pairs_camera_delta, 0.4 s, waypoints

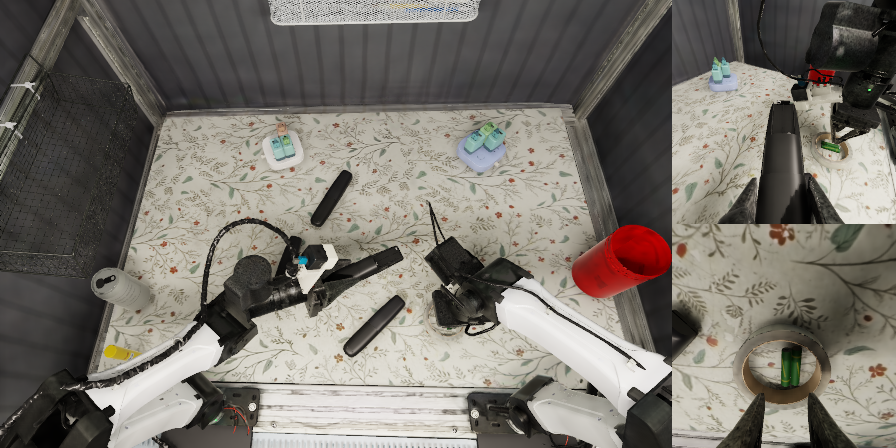R 235 179 794, 4 36 93, 100 -9 -1, 29. L 21 89 723, 92 -24 30, 36 80 -47, 32. Camera 868, -6 -43 -90

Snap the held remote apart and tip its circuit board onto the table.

R: position x=-7 y=-4 z=-23 rotation rx=+7.9 ry=-14.6 rz=-5.8 grip=-1 | L: position x=-16 y=-4 z=-54 rotation rx=+7.1 ry=+16.4 rz=+10.6 grip=-32
